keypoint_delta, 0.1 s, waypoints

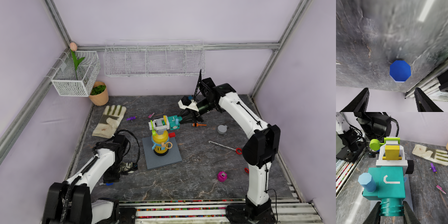R 61 613 460, -84 51 -21, -25 -2 97, 33. L -275 805 273, -36 93 -3, 20 4 -98, 64. Camera 878, 0 77 63, 100 0 0

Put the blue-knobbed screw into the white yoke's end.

R498503500490496531507496467 L498503493498495492497503483
